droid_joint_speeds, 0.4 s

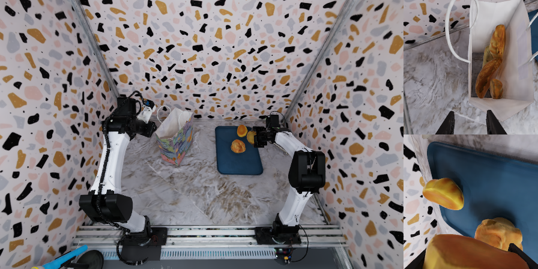R joints 0 111 85 -30 -16 88, 494 -264 116, 54 27 -80, -82 -3 -57, 75. L joints 2 88 101 -63 15 20, 391 280 318, 64 -23 -73, -38 -93 -4, 34. Camera -133 64 896, 64 -2 -77, -1 -100 2

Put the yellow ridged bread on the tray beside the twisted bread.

[-0.08, 0.21, 0.21, -0.23, -0.13, 0.38, 0.30, 0.00, 0.00, 0.00, 0.00, 0.00, 0.00, 0.65]
